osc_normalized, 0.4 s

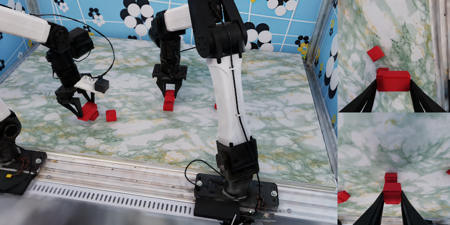R 312 -87 61, -1 0 -100, 5 -100 0, 30. L 193 151 65, -4 -28 -96, -98 19 -2, 62. Camera -537 -229 687, 76 13 -63, 17 -98 0

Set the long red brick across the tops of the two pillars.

[0.002, 0.013, -0.040, 0.000, 0.000, 0.000, 1.00, 0.005, 0.021, -0.019, -0.002, -0.003, 0.000, 0.54]
